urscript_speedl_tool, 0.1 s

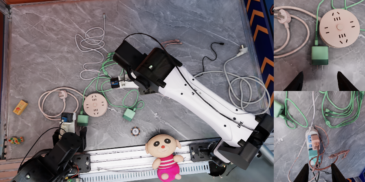R 38 598 156, 3 98 21, -17 -20 97, 39. L -230 698 -22, 4 85 53, 100 0 -7, 59. Camera 768, 0 98 18, 100 0 0

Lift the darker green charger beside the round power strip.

speedl(in_tool([0.003, -0.003, 0.005, 0.00, 0.00, 0.00]), a=5) # right
rq_move(152) # right
speedl(in_tool([0.000, 0.000, 0.000, 0.00, 0.00, 0.00]), a=5) # left
rq_move(93) # left
